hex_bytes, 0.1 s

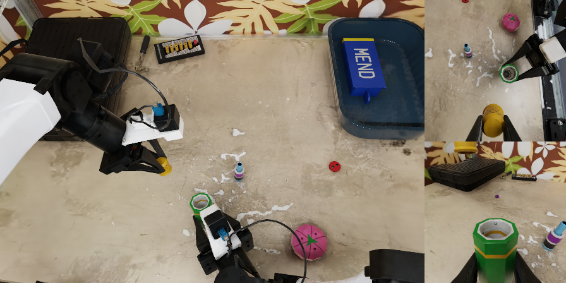R -34 623 169, -46 26 85, 88 -1 48, 39. L -114 512 236, 60 79 -13, -1 -16 -99, 23. Camera 703, -3 88 48, 100 4 0

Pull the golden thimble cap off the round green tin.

800800800800800800B3A77F7D585C8297E2820DF0
